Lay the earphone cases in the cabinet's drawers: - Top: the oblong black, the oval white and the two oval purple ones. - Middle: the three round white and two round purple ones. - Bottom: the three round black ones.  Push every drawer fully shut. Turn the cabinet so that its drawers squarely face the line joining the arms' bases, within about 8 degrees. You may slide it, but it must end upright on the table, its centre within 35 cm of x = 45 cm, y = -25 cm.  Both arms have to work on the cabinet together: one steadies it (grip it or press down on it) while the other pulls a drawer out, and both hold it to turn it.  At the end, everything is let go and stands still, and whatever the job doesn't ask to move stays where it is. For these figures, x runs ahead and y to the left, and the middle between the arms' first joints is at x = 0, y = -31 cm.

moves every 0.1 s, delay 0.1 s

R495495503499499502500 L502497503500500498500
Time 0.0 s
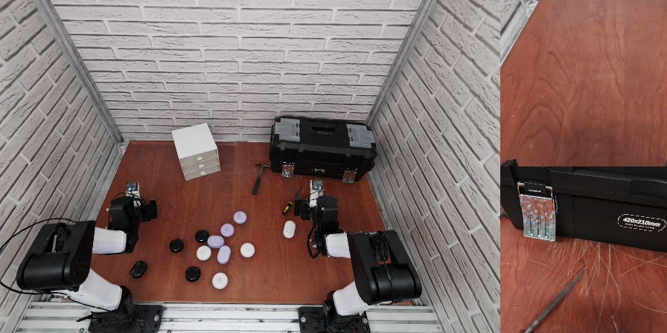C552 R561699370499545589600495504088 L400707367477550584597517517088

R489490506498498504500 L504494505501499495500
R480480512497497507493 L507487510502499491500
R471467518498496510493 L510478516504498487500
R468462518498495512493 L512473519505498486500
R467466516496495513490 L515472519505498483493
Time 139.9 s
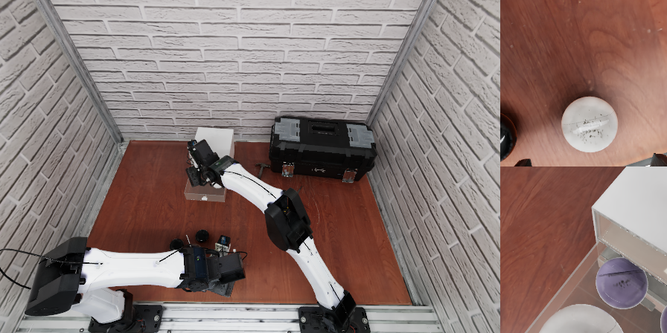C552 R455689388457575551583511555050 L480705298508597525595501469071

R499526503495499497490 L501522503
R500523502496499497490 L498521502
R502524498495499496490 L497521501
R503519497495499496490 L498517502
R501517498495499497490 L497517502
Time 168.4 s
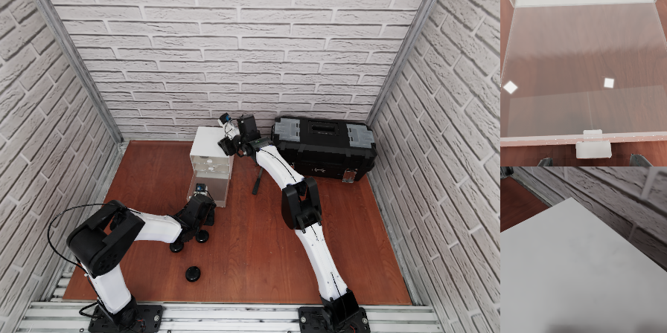C552 R478683425441555559571501570044 L462716366506567574600500492045

R499448500505500504500 L500485487
R498448502507500505500 L498485487
R498449503508500506500 L496487491
R498449502510500506500 L494493495501497502500
R497448503510500506500 L493497494500498502500
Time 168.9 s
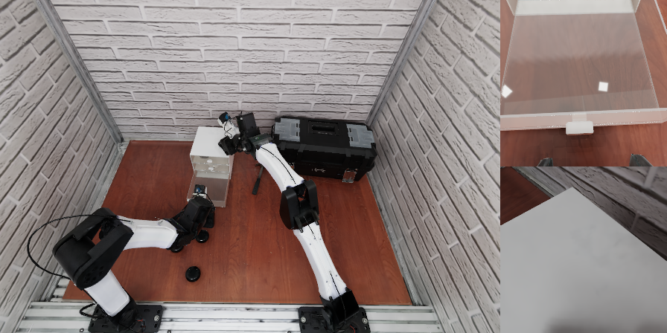C552 R478683424442558557571502570044 L463711361508565575600498491045

R498449503510500507500 L494498496500498502500
R497449503510500507500 L495498499
R497449505511500507500 L497499501
R497450505511500507500 L497499502
R497451505511500507500 L497499502
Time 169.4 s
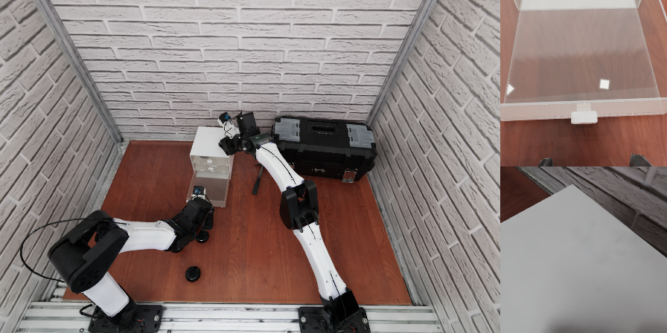C552 R478681424442559557571502570044 L463711360508566575600498491045

R497456504510500506500 L497499502
R498461503509500505500 L498499502
R498469502507500504500 L499499502
R499481502505500503500
R499495501
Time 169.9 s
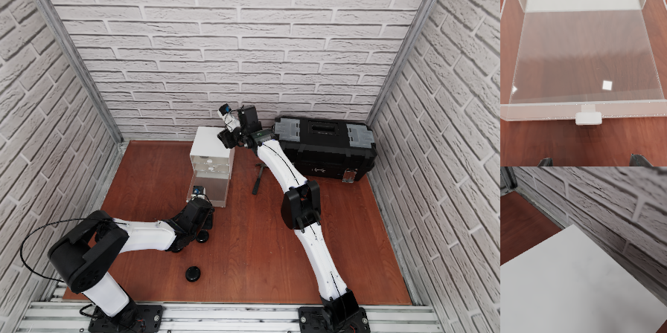C552 R478669425440550562572499570044 L462710360506565575600500493045

R499506500
R499514499497500499500
R500515499496500498500
R500512499497500498500
R500511499497500498500
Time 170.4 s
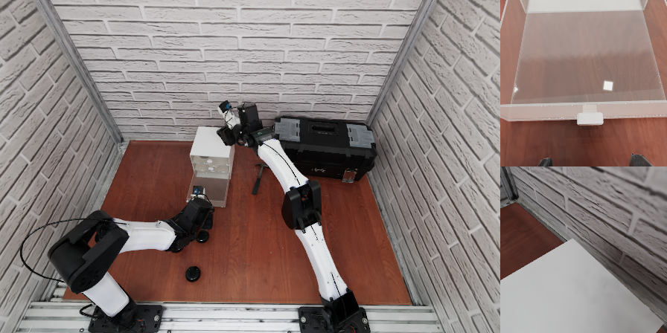C552 R478667425439548563572499570044 L462710360506565575600500493045

R500511499
R500510500
R499510500
R499510501
R499513501
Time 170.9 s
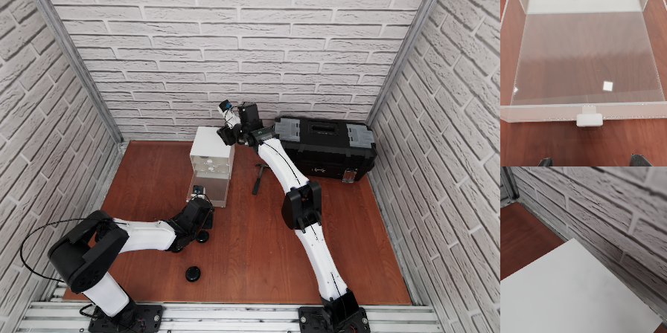C552 R478667425439549563572499570044 L462710360506565576600500493045

R499512501
R499508500
R499502500
hold
hold
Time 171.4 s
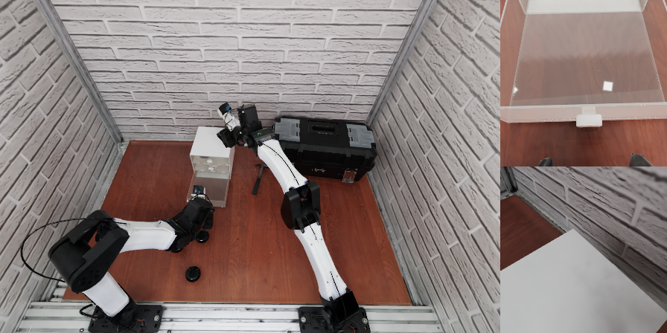C552 R478670425440551562572500570044 L462710361506565576600500493045

hold
L498500496499501500500
L496499493497501501500
L490498484492503502507
L485495476488504502507
L480492469485506502509
L475494463482506503506
L472500458479507505509
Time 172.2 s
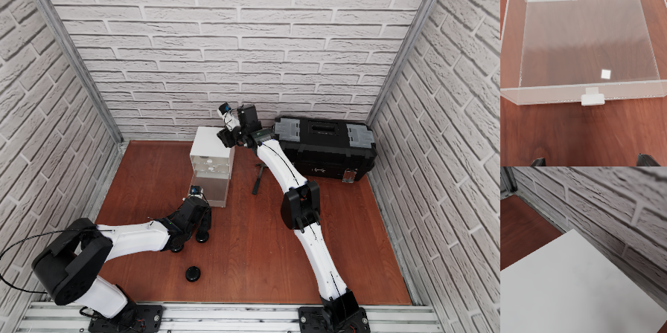C552 R477670425440551562572500570044 L458706355508572569599499489057

L471505454477508506506
L472506453476509506509
L472504453476509506506
L474502455477509505507
L478500459479509504500
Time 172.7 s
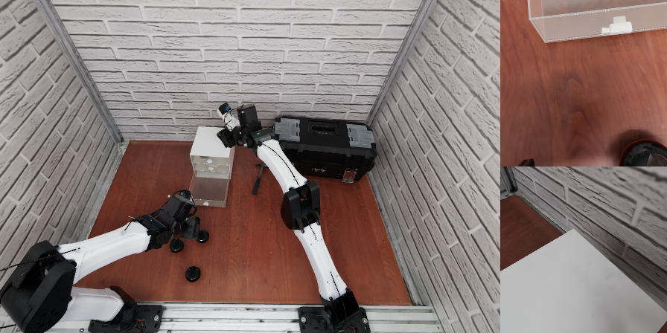C552 R477670425440551562572500570044 L448705342508587549598501482069

L482500464482508503500
L485501468485507503500
L487500472487506502500
L489499476490505501500
L490498481492504501500
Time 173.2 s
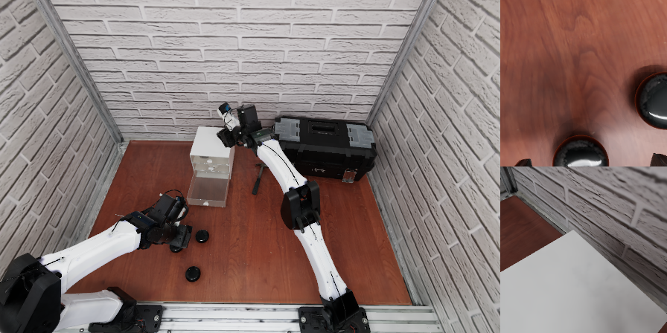C552 R477670425440551562572500570044 L443706333507594533597502476071

L492497483493503500500
L493497486494503500500
L493497487495502500500
L493497487495502500500
L494497487495502500500
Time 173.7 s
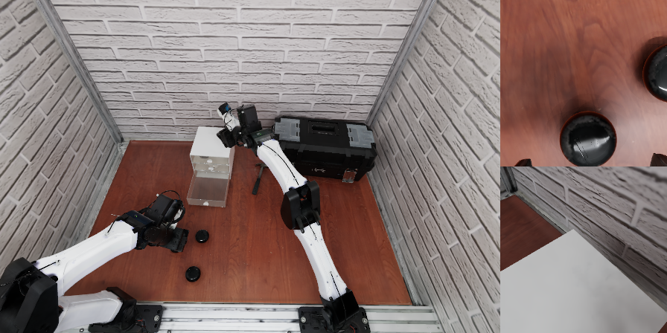C552 R477670425440551562572500570044 L441706329505596528596502474071

L495497490496502500500
L497496492497502499500
L497496494
L498496495
L498496495
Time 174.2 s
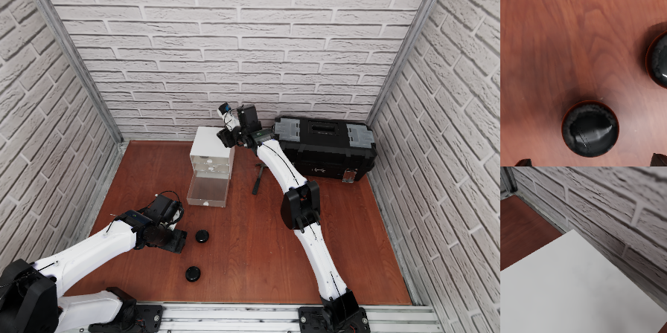C552 R477670425440551562572500570044 L440706328505597525596502473071

L498496495
L498497496
L499499497
hold
hold
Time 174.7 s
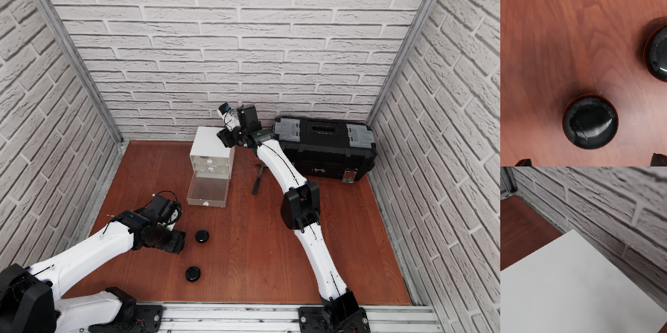C552 R477670425440551562572500570044 L439705327507597524596501472071

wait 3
L500503501
L501507502
L502515504
L502523506
L501523503
L501523502
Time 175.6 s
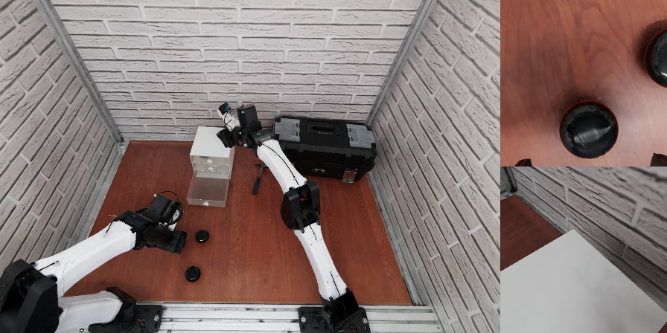C552 R477670425440551562572500570044 L440709327506597523596500472071

L502520504
L501521504
L500519502
L500516501
L500515501
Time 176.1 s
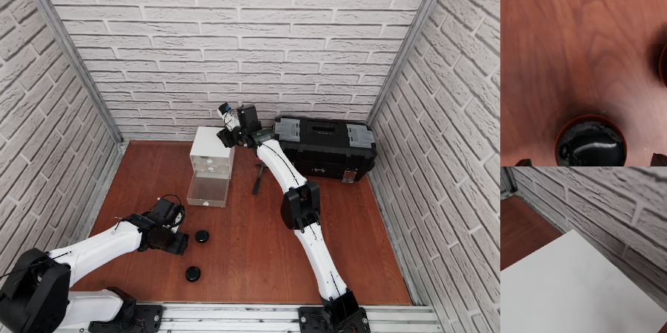C552 R477670425440551562572500570044 L440713329507597524596500472071

L500516499
L499516498
L499515498
L499514499
L499512498
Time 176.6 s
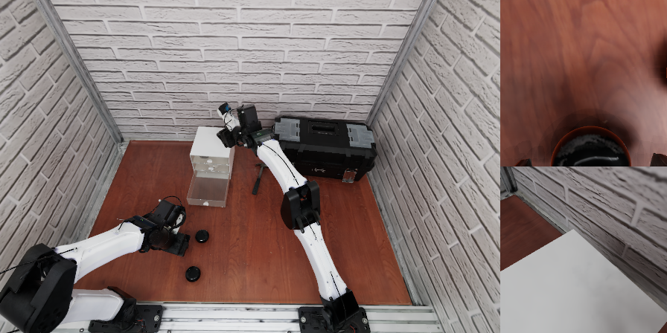C552 R477670425440551562572500570044 L441716329507597525596500472071

L499510497
L498509497
L498509496
L498509496
L498509495
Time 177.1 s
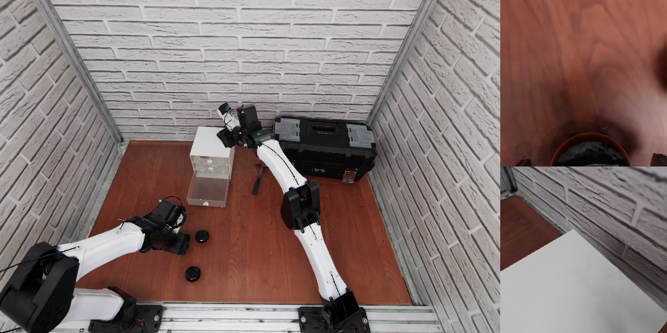C552 R477670425440551562572500570044 L441717330507596525596500472071

L498507496
L499504498
hold
hold
hold
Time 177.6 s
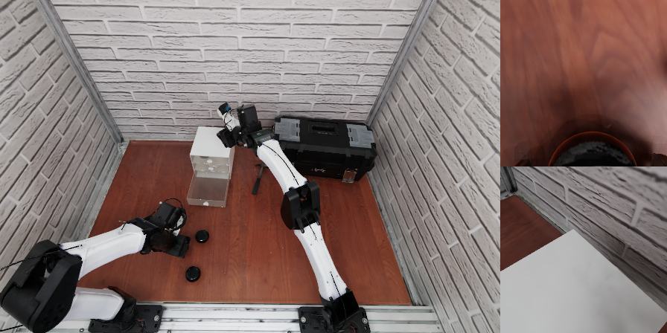C552 R477670425440551562572500570044 L440718329507597524596500472071

hold
L500500499500500500493
L500500499500500500493
L500500500500500500486
L500500500500500500486
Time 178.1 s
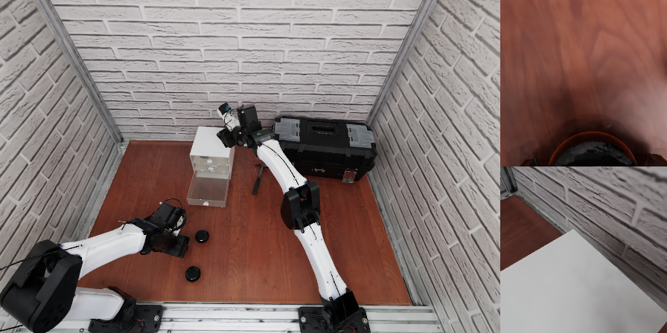C552 R477670425440551562572500570044 L440719329507597524596500472061

R503497497 L500493500500500500486
R506494494 L501486500500500500486
R512485486499500499500 L502471502500501500486
R517470482500500499500 L503457505501502500486
R514465487 L503460507502502499493
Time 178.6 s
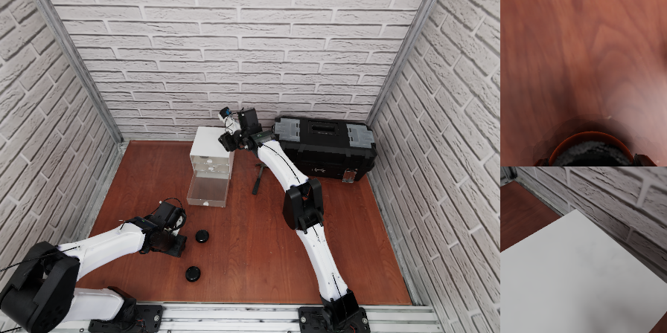C552 R480673420442556559572502570044 L440714329506597523596501472050

R517463484502500499511 L506467511501505500493
R521473479499500497511 L507476512498509502493
R527482474495500495513 L514479522498513502490
R530481472494501495507 L518483530500516501490
R530478471494501495510 L520486533500518501490
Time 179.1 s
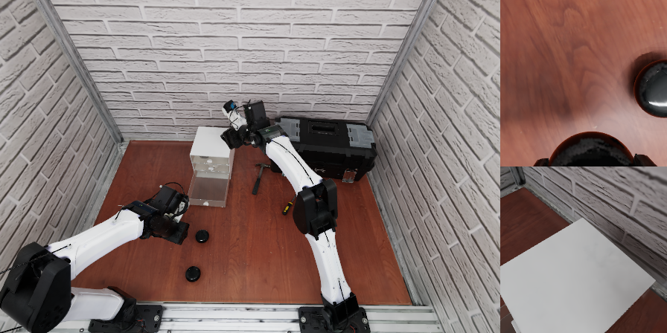C552 R486659413442556560572500570061 L445704337508597524593502462050

R529479469493501495507 L520488533500519500490
R524485466493500494508 L520486535501519500490
R520492464492500494505 L521486536501519500490
R511504460491500493500 L521486535501519500490
R505511459492501493500 L521486535501520500490
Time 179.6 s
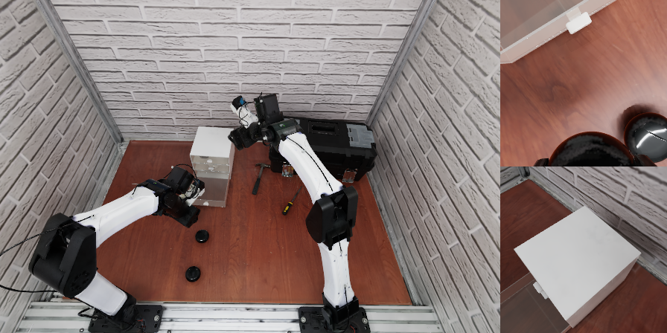C552 R495650401445561557572500569072 L453701352513597523582503443050

R498516456492501493500 L520487533500520500490
R491516454493501494500 L520488533500520500490
R490512456494502495500 L519492533500519500490
R492510458494503495500 L519495532499519500490
R493509460495504496500 L518499531499519500490
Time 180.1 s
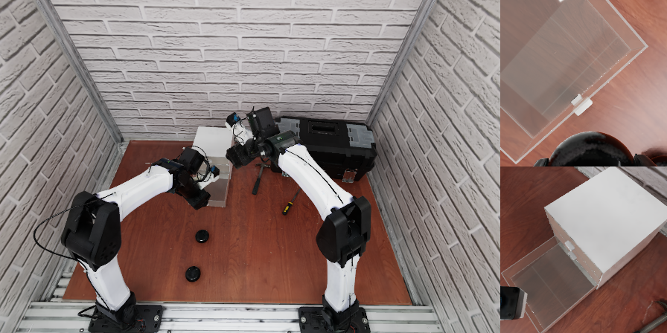C552 R491654384450569552571499570072 L461699366517596522569504427050

R494510460494504496500 L519502532499520500490
R494512459493504495500 L519503531499520500490
R494512460494504495500 L519504531499520500490
R495514459493505495500 L518503529499519500490
R496515458493505494500 L516503527499518500490
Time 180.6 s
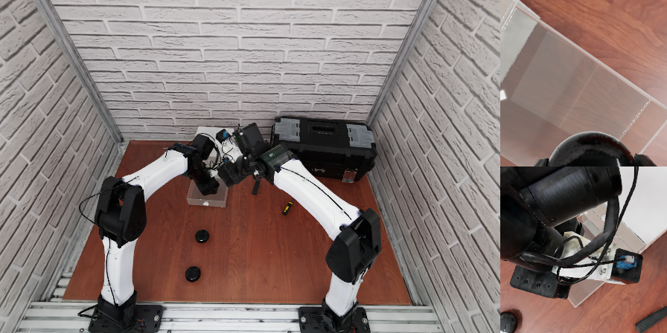C552 R486657365453574548571500571072 L470701382520596518549506413050

R496514459493505494500 L512502519498515500490
R497514459493505494500 L508502511497512500490
R498515458493505494500 L503501501496508500490
R498515458493505494500 L501500497497505499490
R498516459493506493500 L500499496497503499490
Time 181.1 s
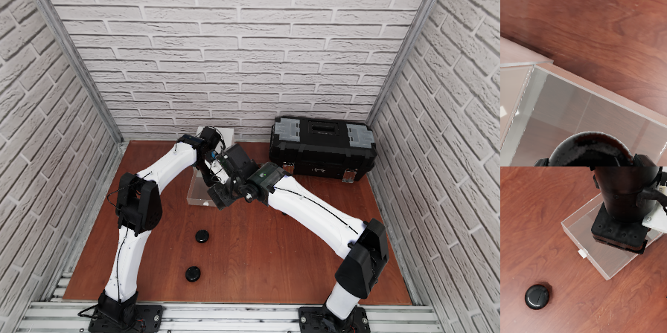C552 R481661348457579543571500570072 L473702389521596516537507407050

R497517461493506493500 L500499497
R497524470493506493500 L500498498
R497531478493506493500 L501498499
R495539490493506492500
R491545497494505492500
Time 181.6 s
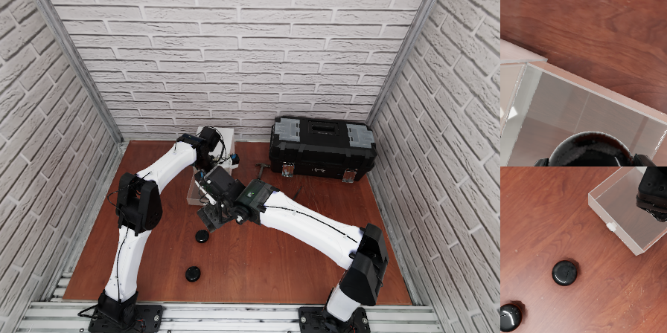C552 R477667335461584539572501569072 L473702388522596514535506407050

R486552501494504492500
R483557502494504492500
R482556502494503492500
R481552503495503493500
R482550503495503494500
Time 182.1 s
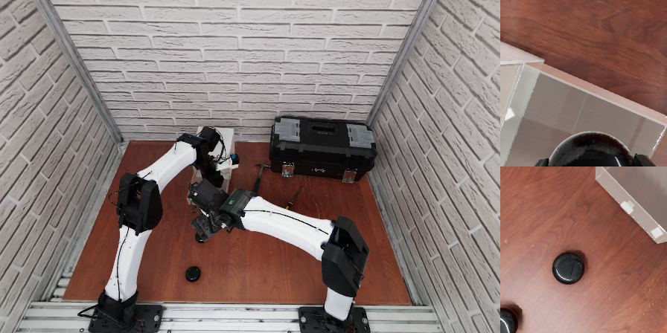C552 R471684335469589533574500568072 L473702388523597513535504406050

R483546503495503495500
R486537502496503496500
R487531502497503496500
R487526501498502497500
R488523501498502497500
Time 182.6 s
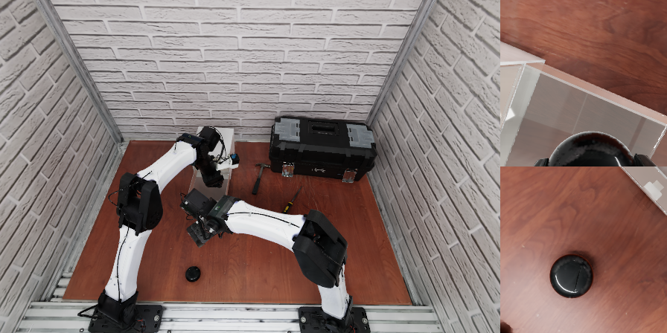C552 R468696335474592530575500566072 L473702388523597513535504406050

R490521502498502497500
R491518502498502497500
R493516502498502498500
R493516501498501498500
R494517501498501497500
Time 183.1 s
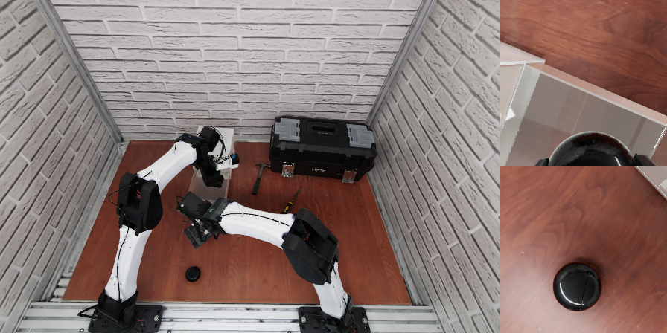C552 R465700336474592529575500566072 L473702388523597513535504406050

R493520500498501497500
R494519500498501497500
R495515499498501497500
R496512499498501497500
R497511500498501497500
